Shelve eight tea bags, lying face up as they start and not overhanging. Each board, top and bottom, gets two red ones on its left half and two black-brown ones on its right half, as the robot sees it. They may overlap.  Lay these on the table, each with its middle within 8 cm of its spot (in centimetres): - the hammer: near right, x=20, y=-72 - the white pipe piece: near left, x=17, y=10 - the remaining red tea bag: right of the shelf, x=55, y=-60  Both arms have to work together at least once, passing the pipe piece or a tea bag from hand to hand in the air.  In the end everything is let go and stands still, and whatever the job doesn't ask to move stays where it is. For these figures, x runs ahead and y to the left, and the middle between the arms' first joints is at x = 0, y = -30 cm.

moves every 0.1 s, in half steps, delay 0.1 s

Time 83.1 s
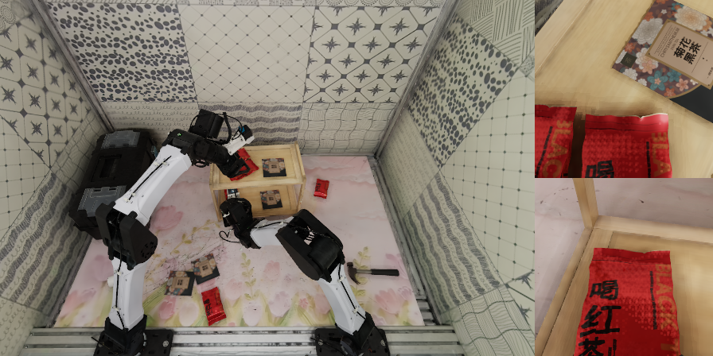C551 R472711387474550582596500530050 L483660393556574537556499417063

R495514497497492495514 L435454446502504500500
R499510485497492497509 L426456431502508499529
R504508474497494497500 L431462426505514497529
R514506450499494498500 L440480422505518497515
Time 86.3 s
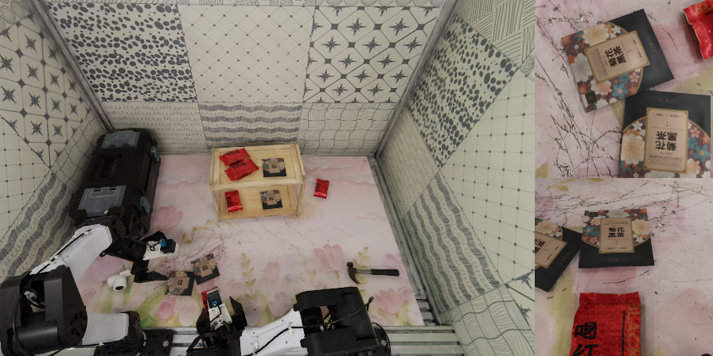C551 R468708297466553578592502540078 L428703325559580502503500400092

R516504477508504494500 L494522464499510498500
R512502482508504494500 L496522464497510497500
R510502484507504496500 L496520464495508497500
R514504485508502494500 L498518467495506497500
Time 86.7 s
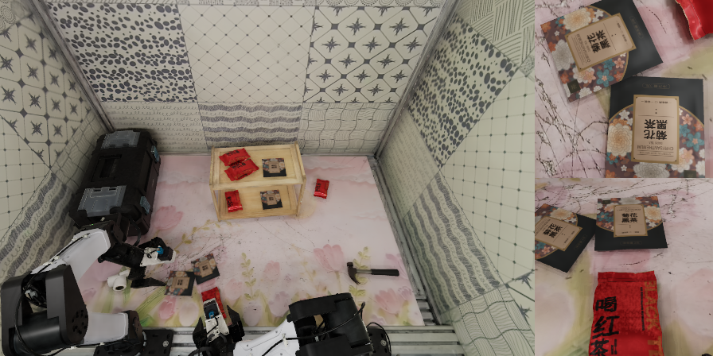C551 R467708292465553577592503539078 L426706322559581501500502400092

R513504487508502494500 L499516467493506496500
R511502486508502494500 L500516465493506496500
R511502486508502494500 L500516465493506496500
R512500491508502494500 L501512467493504496500
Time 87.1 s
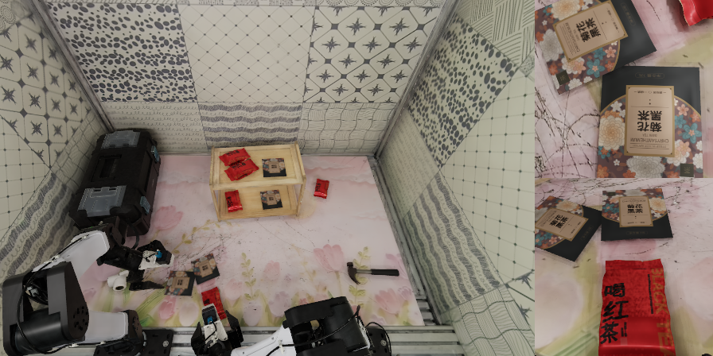C551 R466709289466553577592503539078 L425708321559581501498503400092

R515500497508502494500 L505506470493504496500
R516500502510500494500 L506504473491504496500
R516500504510500494500 L508502473491504496500
R516500504510500494500 L508502473491502496500
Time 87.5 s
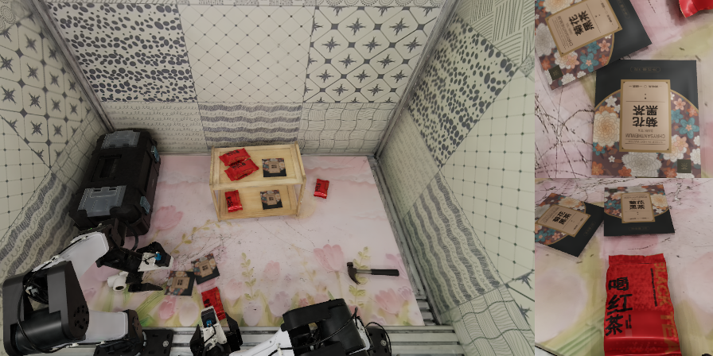C551 R466709288466553577592503538078 L424709320558581501497503400092

R516500504508500494500 L508500473491502496500
R514502503508500494500 L508500475491502496500
R514504503505500495500 L506498481493500496500
R509504504 L505498487495500497500
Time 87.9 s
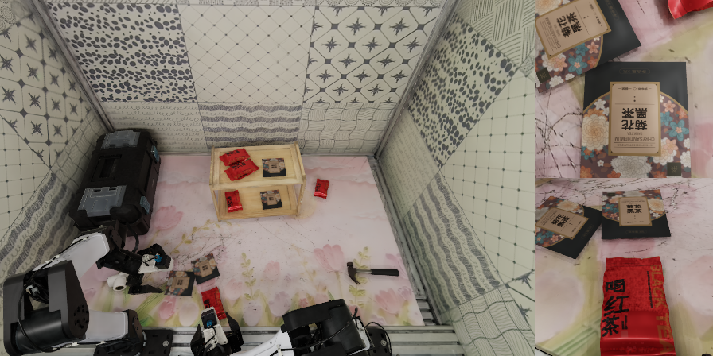C551 R467709288467552579592501539078 L425710318559581498496501400092

R508504502 L504498493
R506502501 L502496499
hold
hold
